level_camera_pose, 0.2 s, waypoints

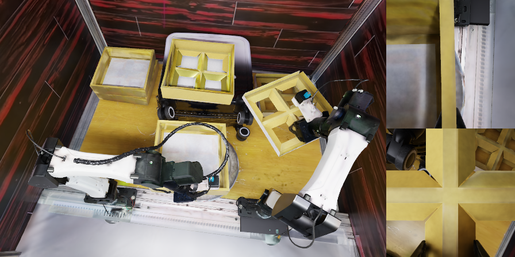R 360 631 340, -15 86 49, 92 -7 40, 45. L 23 734 146, 52 85 -5, -3 -4 -100, 8. Camera 914, 1 89 46, 100 -1 0
R590658335485586549592493540045 L506683287552585495497496400008

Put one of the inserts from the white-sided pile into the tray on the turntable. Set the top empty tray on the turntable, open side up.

R586658333481586548590495544034 L510686286556582493489500401000
